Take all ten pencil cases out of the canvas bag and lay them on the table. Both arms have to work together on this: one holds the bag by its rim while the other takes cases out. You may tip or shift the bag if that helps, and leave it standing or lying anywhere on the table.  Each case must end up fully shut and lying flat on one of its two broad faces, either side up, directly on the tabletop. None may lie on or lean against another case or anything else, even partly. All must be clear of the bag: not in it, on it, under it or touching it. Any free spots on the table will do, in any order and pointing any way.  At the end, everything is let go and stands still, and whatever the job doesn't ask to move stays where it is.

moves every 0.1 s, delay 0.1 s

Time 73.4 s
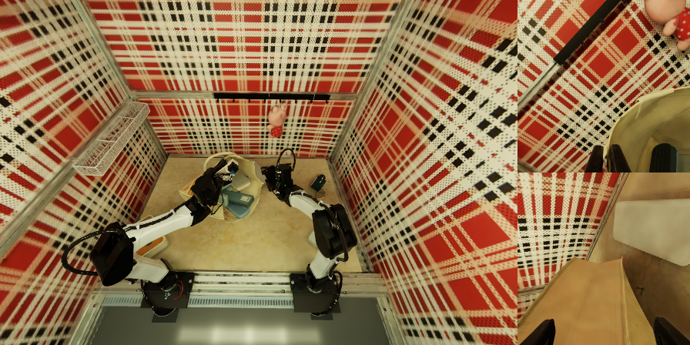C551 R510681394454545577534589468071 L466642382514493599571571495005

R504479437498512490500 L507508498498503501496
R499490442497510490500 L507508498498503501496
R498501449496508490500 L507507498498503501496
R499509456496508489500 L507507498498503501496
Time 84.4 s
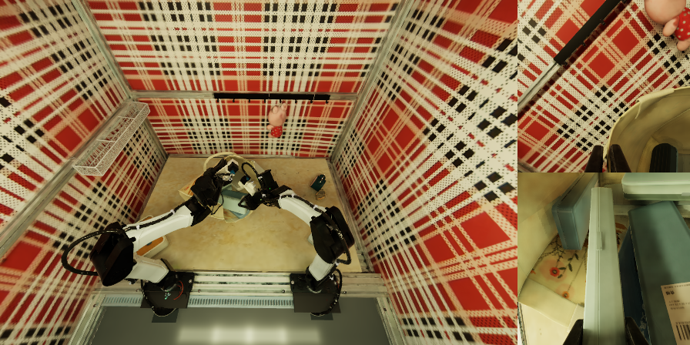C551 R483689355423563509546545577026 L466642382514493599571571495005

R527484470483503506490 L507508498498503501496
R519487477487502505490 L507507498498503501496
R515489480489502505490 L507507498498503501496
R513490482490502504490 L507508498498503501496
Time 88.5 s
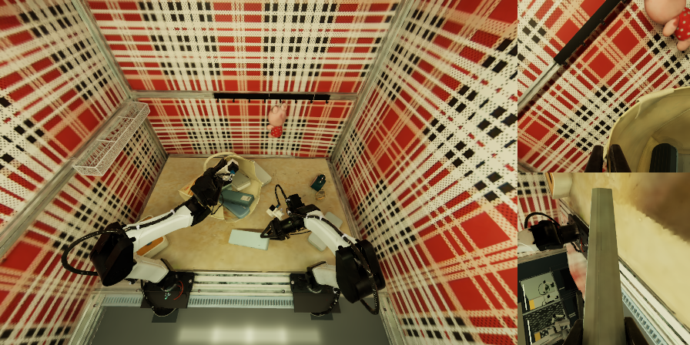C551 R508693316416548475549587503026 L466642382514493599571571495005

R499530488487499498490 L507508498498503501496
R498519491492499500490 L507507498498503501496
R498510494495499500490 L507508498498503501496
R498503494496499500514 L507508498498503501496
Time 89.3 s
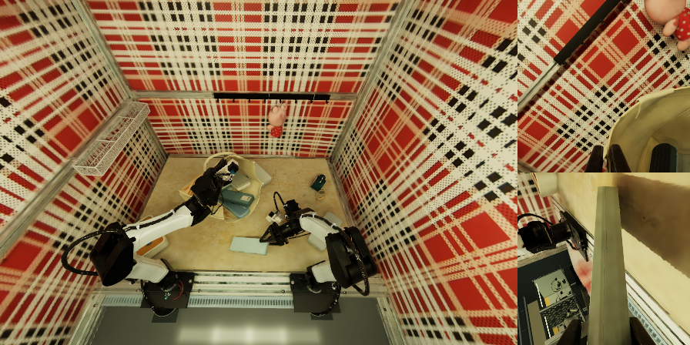C551 R508701314416546470550586493033 L466642382514493599571571495005

R501503494496499498500 L507507498498503501496
R501502496497499498500 L507508498498503501496
R505512496498499499516 L507507498498503501496
R509524497499500499516 L507508498498503501496
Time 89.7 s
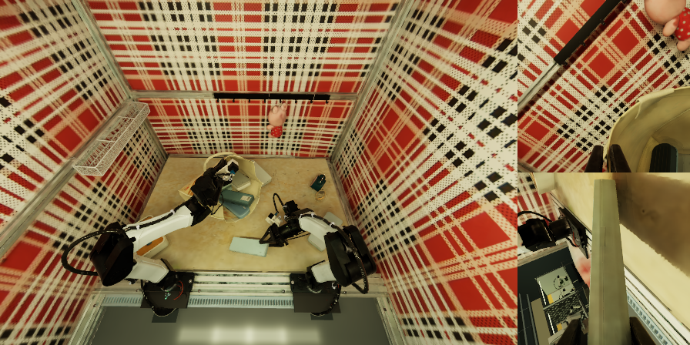C551 R508702312417545468550586491036 L466642382514493599571571495005

R512534497500500500525 L507508498498503501496
R513536500503500500516 L507507498498503501496
R521525503507500501511 L507507498498503501496
R531514503510499502500 L507508498498503501496
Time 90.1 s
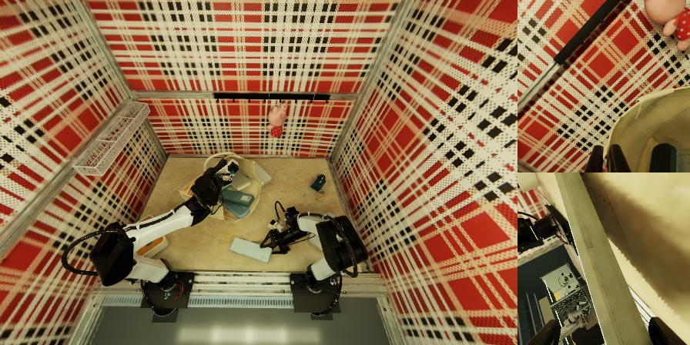C551 R511712309418545465552584484064 L466642382514493599571571495005

R527506509517498499500 L507508498498503501496
R520503510522496496500 L507508498498503501496
R509499514526494494500 L507508498498503501496
R505497520528496493500 L507508498498503501496
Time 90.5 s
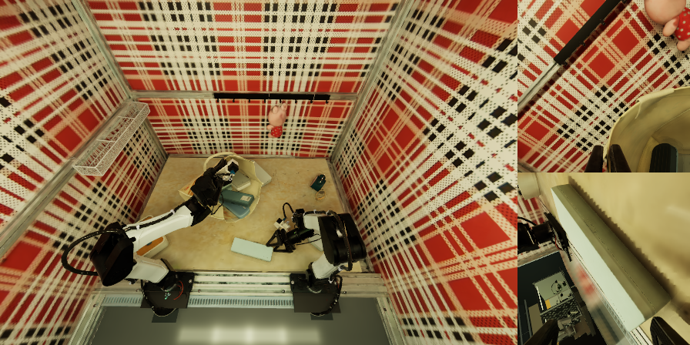C551 R518713312416548473551586494066 L466642382514493599571571495005

R502498524529497492500 L507508498498503501496
R499498527529498492500 L507508498498503501496
R496498529529499493500 L507508498498503501496
R494497532528501493500 L507508498498503501496
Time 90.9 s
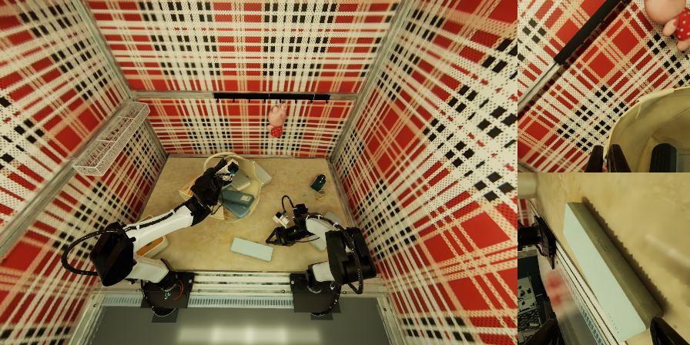C551 R517711318419556484554582519066 L466642382514493599571571495005

R492495533528502494500 L507507498498503501496
R490491536530502494500 L507507498498503501496
R489489537531503495500 L507508498498503501496
R488487538531504496500 L507508498498503501496
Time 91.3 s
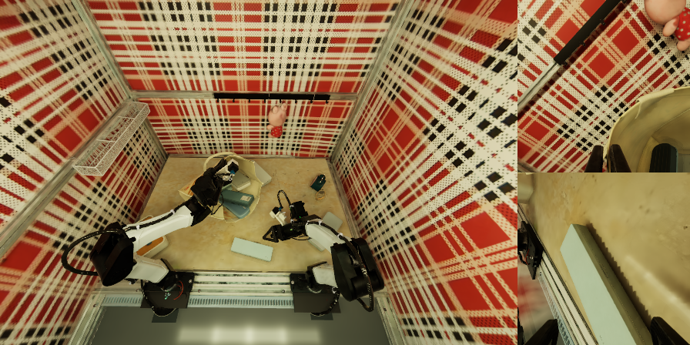C551 R514709323422562496556573539066 L466642382514493599571571495005

R488485539531505496500 L507508498498503501496
R487482539532506497500 L507508498498503501496
R487479539533506498500 L507507498498503501496
R487477539534507499500 L507507498498503501496
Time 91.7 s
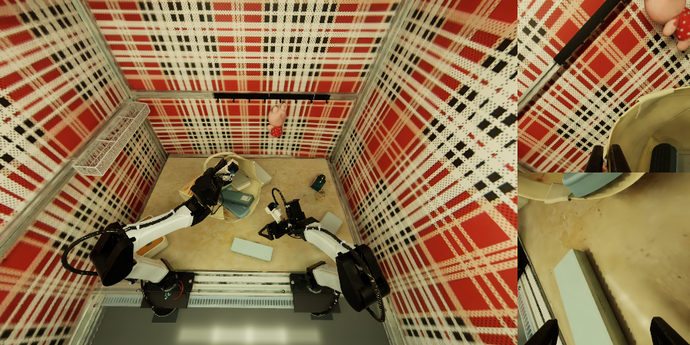C551 R509706329423563510557560556066 L466642382514493599571571495005

R488474539534508500500 L507508498498503501496
R487471538535509501500 L507507498498503501496
R487468537535509501500 L507507498498503501496
R487465537536510502500 L507507498498503501496
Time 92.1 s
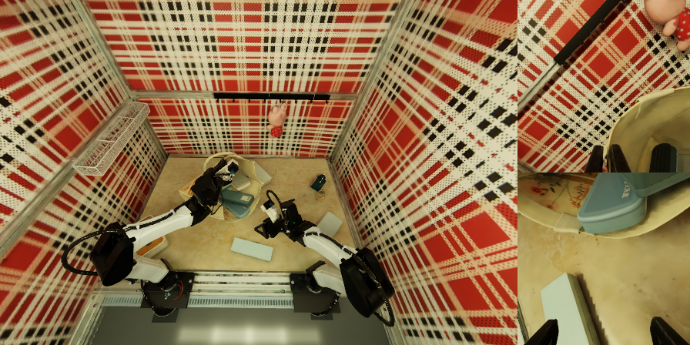C551 R504703334424560526558543569066 L466642382514493599571571495005

R488461536536511503500 L507508498498503501496
R489459534537511504500 L507507498498503501496
R489455532537511505500 L507508498498503501496
R489452531538512505500 L507508498498503501496
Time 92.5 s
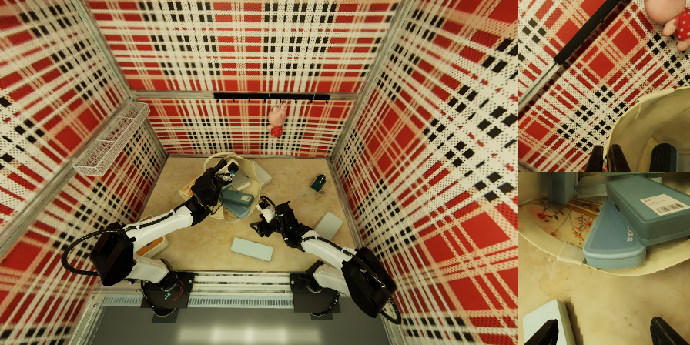C551 R499698339426552542560525576066 L466642382514493599571571495005

R490450529538512506500 L507507498498503501496
R491449527538513506500 L507508498498503501496
R497458524529512506500 L507508498498503501496
R501465521521510505500 L507508498498503501496
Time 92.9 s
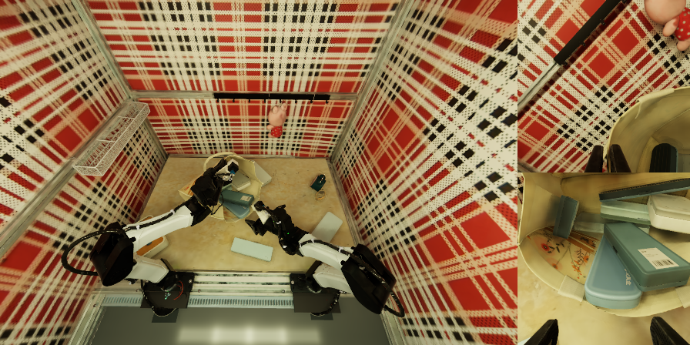C551 R494691342426538556562504579066 L466642382514493599571571495005

R505470519515509505500 L507508498498503501496
R505475516512508505500 L507507498498503501496
R505477514510507505500 L507507498498503501496
R504479513509506505500 L507508498498503501496
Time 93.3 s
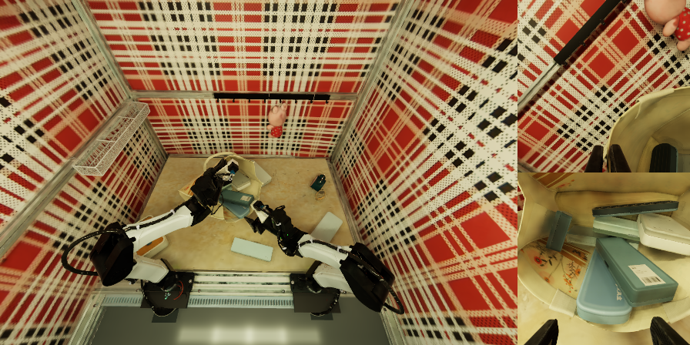C551 R494688344428532561564498577066 L466642382514493599571571495005

R503482510508505504500 L507508498498503501496
R502486508506504503500 L507507498498503501496
R502491505504502502500 L507507498498503501496
R501495503 L507508498498503501496
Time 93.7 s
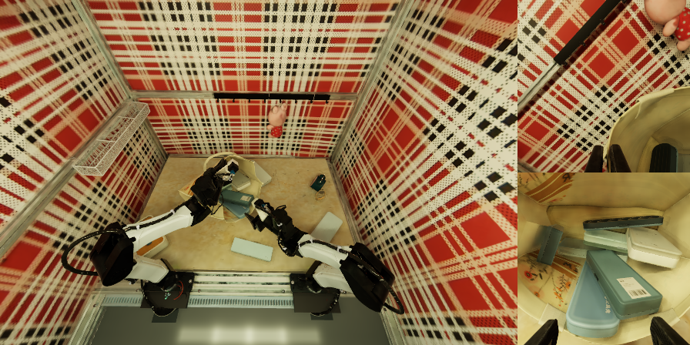C551 R495684346430526566567495574066 L466642382514493599571571495005

R500498500 L507508498498503501496
L507508498498503501496
L507508498498503501496
L507507498498503501496
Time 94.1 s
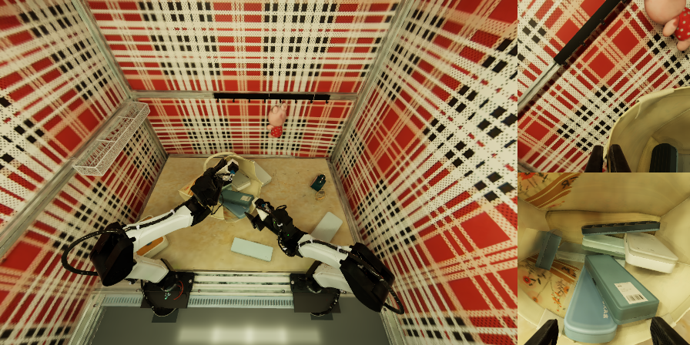C551 R495683347430524567568494573066 L466642382514493599571571495005

R495507511495499494505 L507508498498503501496
R489512522490499488505 L507508498498503501496
R486518533486499483509 L507507498498503501496
R486522535484498481506 L507508498498503501496
R487527530483497478509 L507508498498503501496
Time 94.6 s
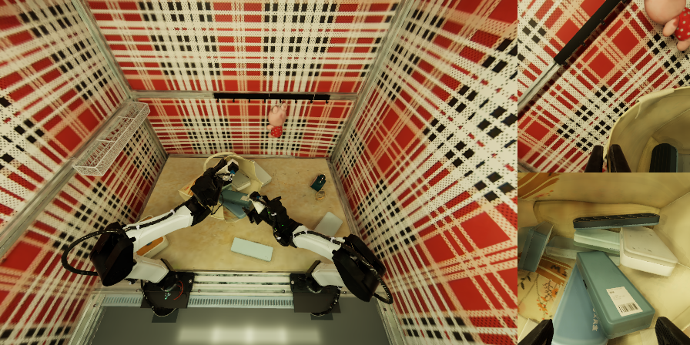C551 R492684355433534566568493573075 L466642382514493599571571495005

R487531524483497477506 L507508498498503501496
R491525512486496482500 L507507498498503501496
R492522507488497483500 L507507498498503501496
R493520505489497483500 L507508498498503501496
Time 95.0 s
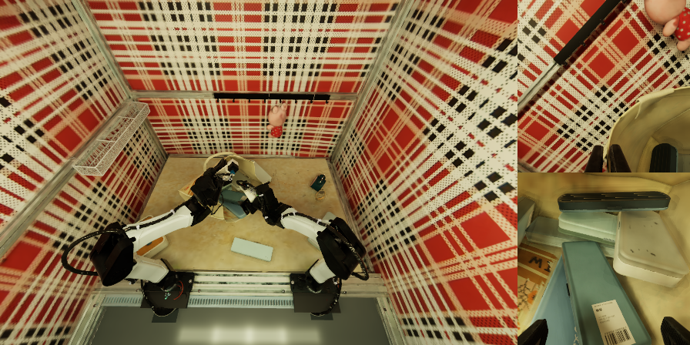C551 R487689365440553560566490575082 L466642382514493599571571495005

R490517508490498484500 L507508498498503501496
R494514506491499486500 L507508498498503501496
R496515501491498488500 L507508498498503501496
R496515498491497489500 L507508498498503501496
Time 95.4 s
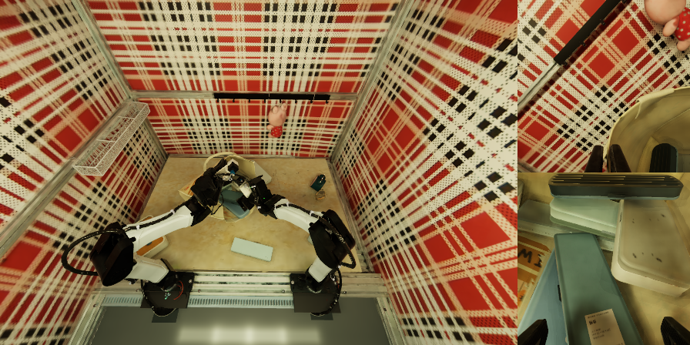C551 R484691369446563556564487576082 L466642382514493599571571495005

R494514498491497490500 L507508498498503501496
R494513498491497490500 L507508498498503501496
R494512498492497491500 L507508498498503501496
R494512498492497491500 L507508498498503501496
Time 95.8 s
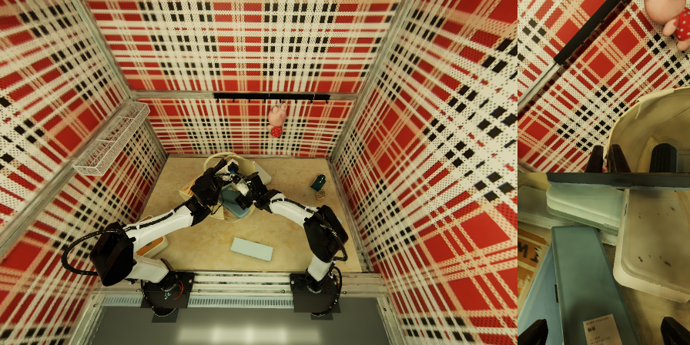C551 R482693371450570551561487578082 L466642382514493599571571495005

R496511496493497493500 L507508498498503501496
R498510494494498494500 L507508498498503501496
R500508493495498496500 L507507498498503501496
R499506494496498497500 L507508498498503501496
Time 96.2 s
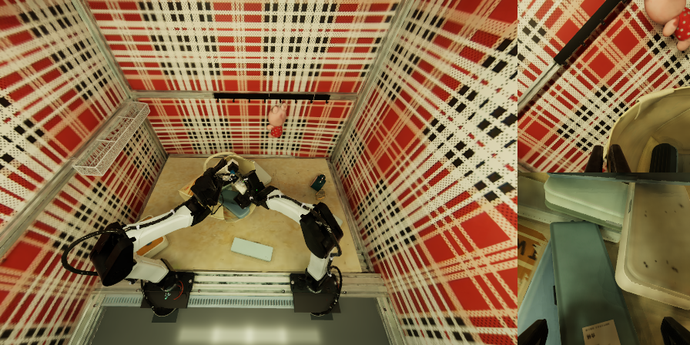C551 R481694372453574548560487579082 L466642382514493599571571495005

R498505495497498497500 L507508498498503501496
R498504496497499498500 L507508498498503501496
R498504496497499498500 L507508498498503501496
R499503497 L507507498498503501496
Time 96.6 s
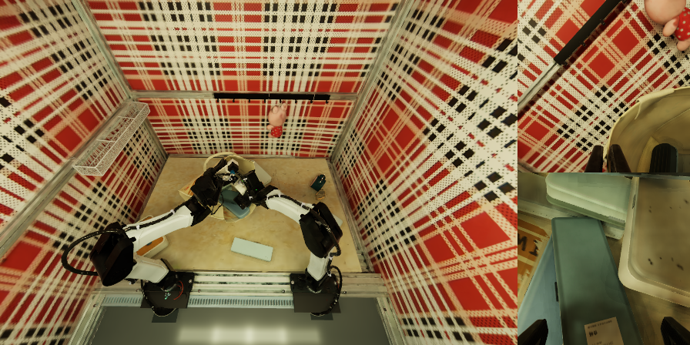C551 R481695371454575546559487580082 L466642382514493599571571495005

R500502498 L507507498498503501496
L507507498498503501496
L507507498498503501496
L507507498498503501496
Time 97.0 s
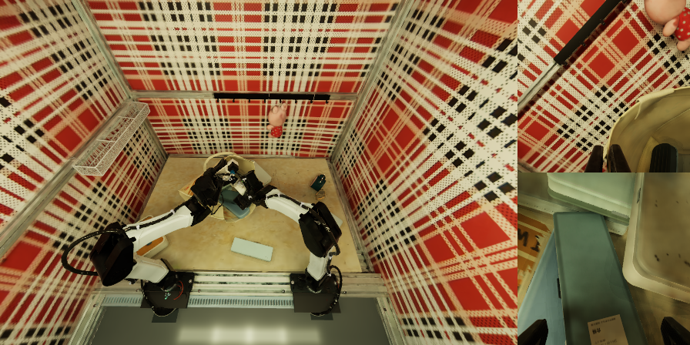C551 R481696370455577545558488580082 L466642382514493599571571495005

L507508498498503501496
L507508498498503501496
L507507498498503501496
L507508498498503501496
L507508498498503501496
R497505501495497499500 L507507498498503501496
R495511502489494497500 L507507498498503501496
R494520503486493497500 L507508498498503501496
R498529500484492497500 L507507498498503501496
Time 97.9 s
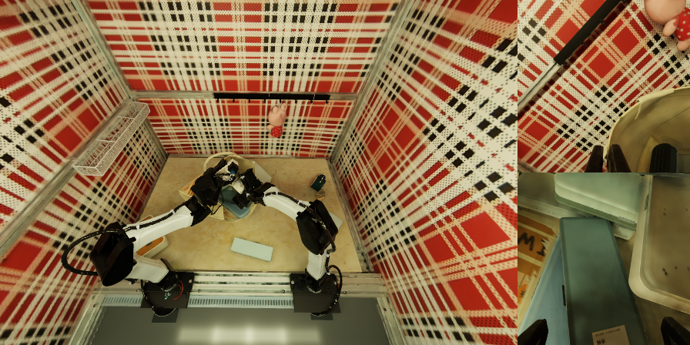C551 R478696371453579540555491583082 L466642382514493599571571495005

R501535499486494497500 L507508498498503501496
R499534499489495498500 L507507498498503501496
R497523501494497500500 L507508498498503501496
R499511501497498501500 L507508498498503501496
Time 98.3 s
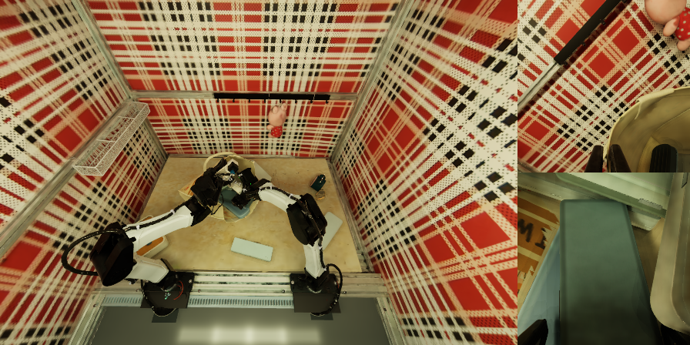C551 R477706372454585526551501586082 L466642382514493599571571495005

R500500502 L507507498498503501496
R501499502 L507508498498503501496
R502499502499498502495 L507508498498503501496
R502498502497497502495 L507507498498503501496
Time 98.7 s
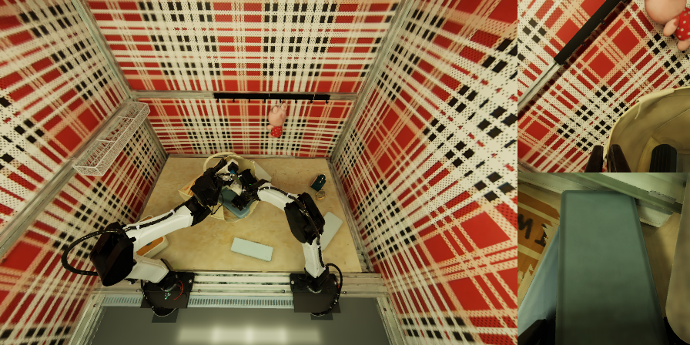C551 R476708371453585524550503587081 L466642382514493599571571495005

R502498502496497503490 L507507498498503501496
R501499500495496503493 L507507498498503501496
R501501499496497502460 L507508498498503501496
R500502498497497501460 L507508498498503501496
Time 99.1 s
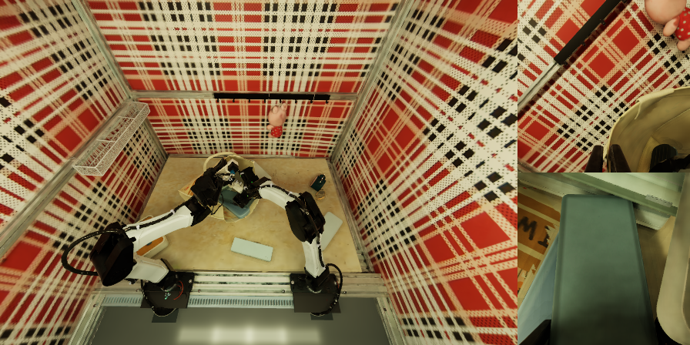C551 R477706372450584521548507588070 L466642382514493599571571495005

R500502499499498500460 L507507498498503501496
R500503499499499500460 L507508498498503501496
R500503499499499500460 L507507498498503501496
R503494489 L507508498498503501496
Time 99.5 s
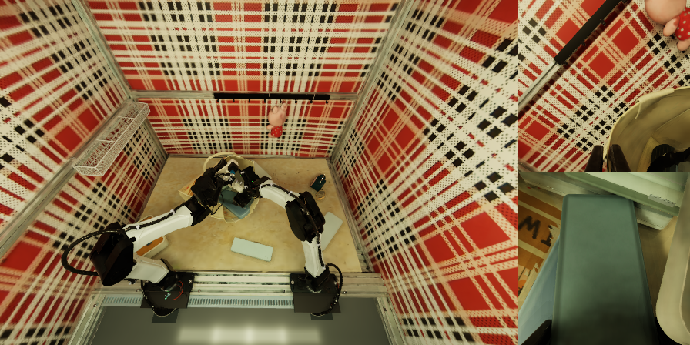C551 R477706372449584519547508588069 L466642382514493599571571495005

R506484480500498500490 L507507498498503501496
R518472471500497501490 L507508498498503501496
R532459464501497502490 L507508498498503501496
R546452465502498504490 L507508498498503501496
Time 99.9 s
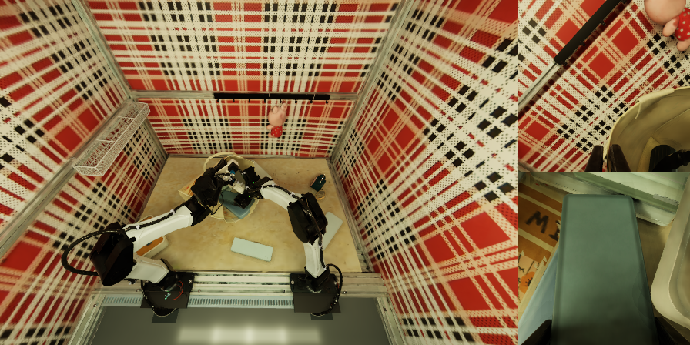C551 R479704368448584518545509589069 L466642382514493599571571495005

R554451470503498506490 L507508498498502501496
R549463480503500505490 L507507498498503501496
R538478484502500503490 L507508498498503501496
R524490485 L507508498498502501496
